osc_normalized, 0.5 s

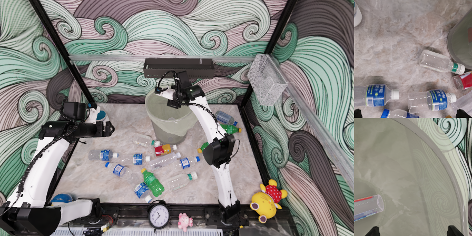R 511 -32 291, 60 43 -67, 79 -22 57, 66. L 307 274 276, 59 -15 -80, -3 -99 16, 94. Camera -127 -71 879, 64 0 -76, 1 -100 0

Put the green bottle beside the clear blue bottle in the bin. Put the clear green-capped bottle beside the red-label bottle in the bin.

[-0.067, -0.231, 0.291, 0.066, -0.093, -0.091, -0.92, 0.062, -0.019, -0.080, -0.098, 0.127, 0.148, -1.00]
